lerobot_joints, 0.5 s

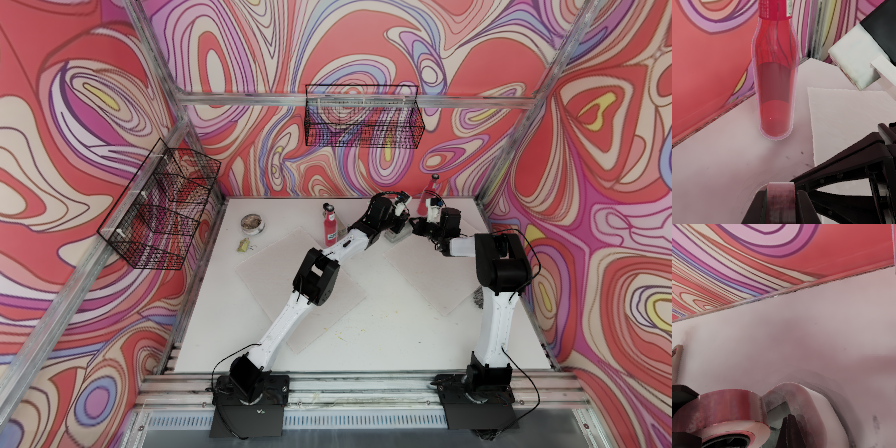R joints 0 128 72 28 -28 21, 564 -224 61, 78 47 -41, 23 -83 -52, 0. L joints -39 161 141 2 13 5, 562 -187 104, 58 -75 -31, -79 -61 0, 16. Camera -130 82 883, 64 -1 -77, -1 -100 1
{"right_j1.pos": 0.2, "right_j2.pos": 127.7, "right_j3.pos": 71.7, "right_j4.pos": 28.4, "right_j5.pos": -27.5, "right_j6.pos": 21.0, "right_grip.pos": 0, "left_j1.pos": -39.1, "left_j2.pos": 161.2, "left_j3.pos": 140.6, "left_j4.pos": 2.2, "left_j5.pos": 12.7, "left_j6.pos": 4.8, "left_grip.pos": 17}

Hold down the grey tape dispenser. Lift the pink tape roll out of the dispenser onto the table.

{"right_j1.pos": 0.2, "right_j2.pos": 128.0, "right_j3.pos": 71.6, "right_j4.pos": 27.4, "right_j5.pos": -27.5, "right_j6.pos": 21.0, "right_grip.pos": 0, "left_j1.pos": -39.2, "left_j2.pos": 161.0, "left_j3.pos": 139.1, "left_j4.pos": 2.3, "left_j5.pos": 12.1, "left_j6.pos": 4.7, "left_grip.pos": 1}
